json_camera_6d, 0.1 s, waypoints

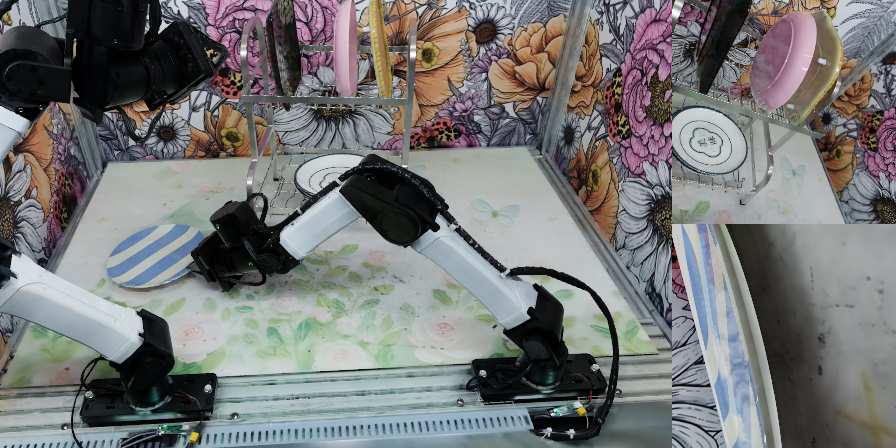R -277 83 1116, -78 17 61, 45 83 34, 4. L -160 -209 728, 44 -34 83, 77 -33 -55, 36. Camera 763, -1 -80 -61
{"right": {"position": [-0.277, 0.083, 1.116], "rotation": [0.446, -0.537, 0.716, 0.446, 0.827, 0.342], "gripper": 0.004}, "left": {"position": [-0.160, -0.209, 0.728], "rotation": [-0.460, -0.880, -0.118, 0.771, -0.329, -0.545], "gripper": 0.036}}

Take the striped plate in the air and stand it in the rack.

{"right": {"position": [-0.276, 0.049, 1.093], "rotation": [0.447, -0.547, 0.708, 0.430, 0.825, 0.366], "gripper": 0.000}, "left": {"position": [-0.161, -0.209, 0.729], "rotation": [-0.456, -0.882, -0.122, 0.776, -0.327, -0.540], "gripper": 0.037}}
